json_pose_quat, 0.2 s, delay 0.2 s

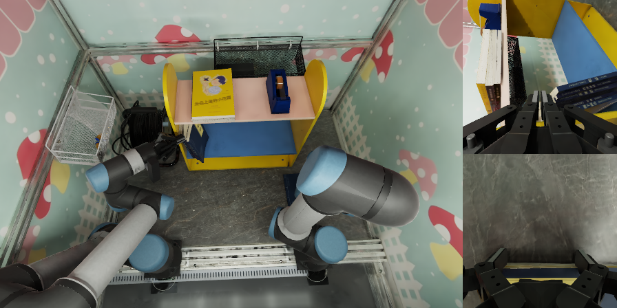R 289 -377 14, 0 -27 -96, -100 0 0, 85. L 352 200 359, 62 -73 -27, -22 17 -96, 4. Camera -103 46 1075, 48 -3 -88, -4 -100 1
{"right": {"position": [0.289, -0.377, 0.014], "rotation": [0.096, 0.701, -0.700, 0.096], "gripper": 0.085}, "left": {"position": [0.352, 0.200, 0.359], "rotation": [0.190, -0.296, 0.741, -0.572], "gripper": 0.004}}

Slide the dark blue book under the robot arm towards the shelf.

{"right": {"position": [0.288, -0.301, 0.014], "rotation": [0.096, 0.701, -0.701, 0.096]}}
